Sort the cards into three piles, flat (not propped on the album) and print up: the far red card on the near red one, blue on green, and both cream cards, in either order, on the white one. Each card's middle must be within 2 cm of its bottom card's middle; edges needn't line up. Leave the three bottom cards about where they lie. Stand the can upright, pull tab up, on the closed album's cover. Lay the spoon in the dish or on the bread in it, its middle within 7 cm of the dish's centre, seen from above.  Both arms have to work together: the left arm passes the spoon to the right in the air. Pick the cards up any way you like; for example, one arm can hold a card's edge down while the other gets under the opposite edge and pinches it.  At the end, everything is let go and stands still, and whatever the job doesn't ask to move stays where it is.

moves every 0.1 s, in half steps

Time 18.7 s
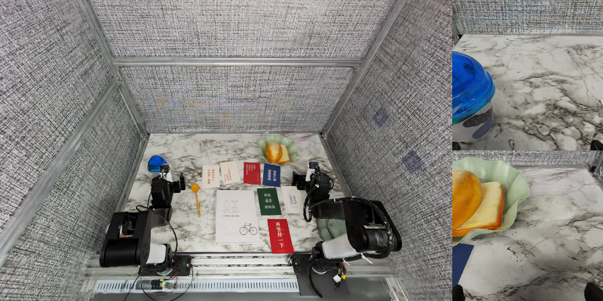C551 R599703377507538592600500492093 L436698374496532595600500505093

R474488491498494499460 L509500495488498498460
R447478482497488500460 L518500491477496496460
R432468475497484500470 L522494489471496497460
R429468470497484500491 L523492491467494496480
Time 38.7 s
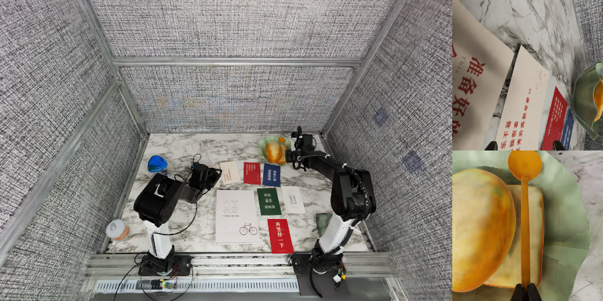C551 R587702405497575566600500505004 L493714384550550570546416528040

R494526501 L504498511509502495500
R494520501 L502494510508502494500
R494514501 L504490511508500494500
R496512499 L502488510507500495500
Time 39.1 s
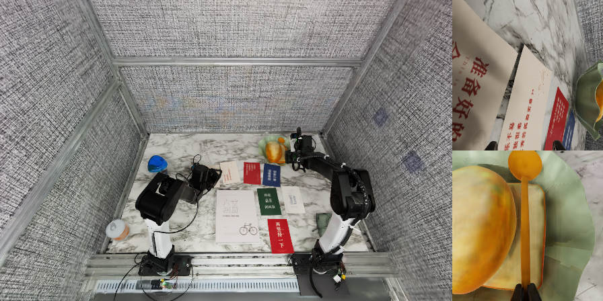C551 R587703405497575566600500505004 L493715385550550570545415528040

R496512499 L502488510508500496500
R496512499 L504490508508502496500
R496512499 L504490508508502496500
R497510497 L502492507505500497500
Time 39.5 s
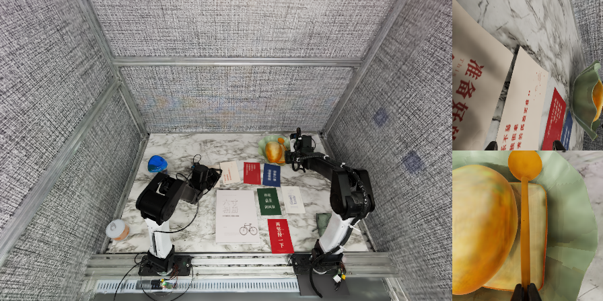C551 R587704405496575566600500506004 L493714385551548571545414526040

R497508497 L501494506
R500504497 L500496503
hold
hold
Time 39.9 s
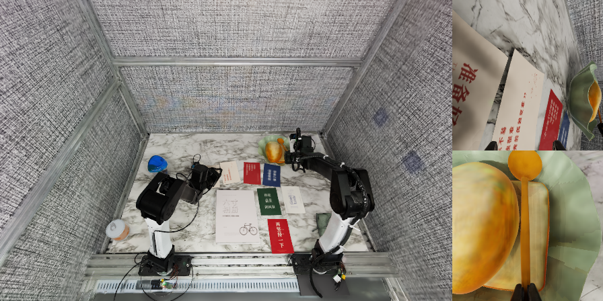C551 R586704405495575566600500507004 L493713386551547572544414525040

hold
hold
R498502499497500500536 L500502500499500502461
R500500497497500500536 L500504500497500500461
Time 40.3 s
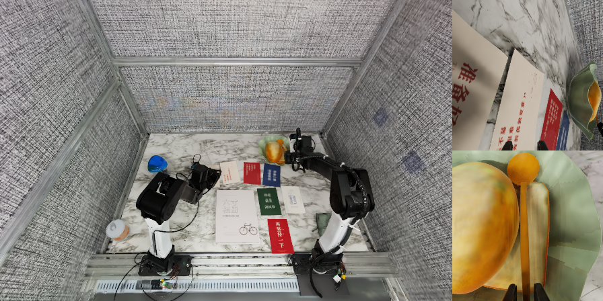C551 R586705405495575566600500507026 L493713386551547572544414525009

R499486494494500501526 L500506500496500502483
R499468494492500501500 L500508500
R499442494487500500500 L500508500
R499420494484500500500 L502508501495500503500
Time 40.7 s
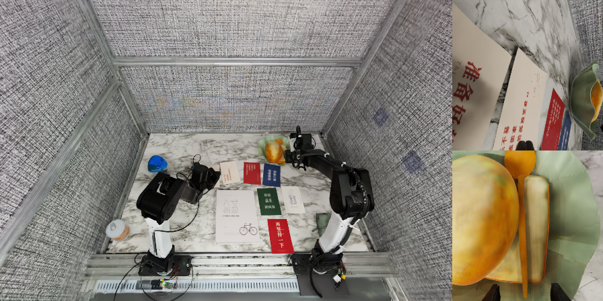C551 R586702405495579561600501506039 L493714385551548571544414526000

R476420485480500502500 L502508501495500503500
R451432472473498504500 L500506503495500503500
R454462467475500502500 L502502504
R439492464476500504500 L502500507
